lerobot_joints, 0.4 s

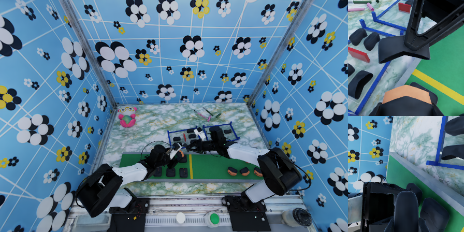R joints 28 90 41 9 -49 44, 271 -24 126, 10 91 -41, 19 -42 -89, 24. L joints -39 78 22 27 17 7, 243 41 92, 45 -75 -49, -84 -53 4, 52. Camera -112 64 893, 63 0 -77, -1 -100 -1
{"right_j1.pos": 27.7, "right_j2.pos": 90.1, "right_j3.pos": 41.2, "right_j4.pos": 9.2, "right_j5.pos": -49.4, "right_j6.pos": 43.6, "right_grip.pos": 26, "left_j1.pos": -39.0, "left_j2.pos": 77.9, "left_j3.pos": 21.7, "left_j4.pos": 27.0, "left_j5.pos": 16.6, "left_j6.pos": 7.1, "left_grip.pos": 57}

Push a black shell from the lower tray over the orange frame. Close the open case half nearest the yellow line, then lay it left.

{"right_j1.pos": 28.3, "right_j2.pos": 88.3, "right_j3.pos": 41.1, "right_j4.pos": 12.1, "right_j5.pos": -47.6, "right_j6.pos": 43.4, "right_grip.pos": 12, "left_j1.pos": -39.3, "left_j2.pos": 76.5, "left_j3.pos": 21.7, "left_j4.pos": 30.1, "left_j5.pos": 14.1, "left_j6.pos": 6.0, "left_grip.pos": 41}
